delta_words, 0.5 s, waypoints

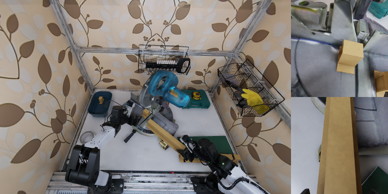R 238 794 277, -57 62 53, 67 -1 74, 64. L -59 752 479, 58 51 63, 80 -21 -57, 94. Camera 909, 1 76 65, 100 -2 0

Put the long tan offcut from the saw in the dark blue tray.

R left 9 down 1 away 7 tipnear 6 tipright 6 open 1 L right 57 down 50 away 51 tipaway 2 open 1
